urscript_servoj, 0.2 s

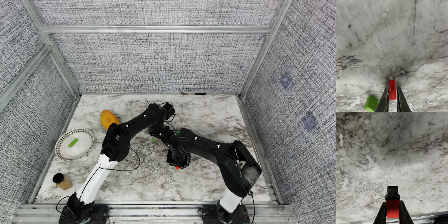R joints 44 96 64 -59 -1 54, 203 -107 72, -1 -1 -100, -18 -98 1, 16. L joints -38 149 134 -73 0 -26, 389 -12 19, 2 0 -100, -24 -97 0, 9. Camera -138 -56 893, 64 0 -77, 0 -100 0
servoj([0.7699, 1.6747, 1.1154, -1.0259, -0.0165, 0.9370]) # right
rq_move(210) # right
servoj([-0.6649, 2.6040, 2.3427, -1.2793, -0.0028, -0.4481]) # left
rq_move(231) # left

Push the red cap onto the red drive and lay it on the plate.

rq_move(255) # right
servoj([-0.6635, 2.6063, 2.3716, -1.3134, 0.0012, -0.4463]) # left
rq_move(255) # left
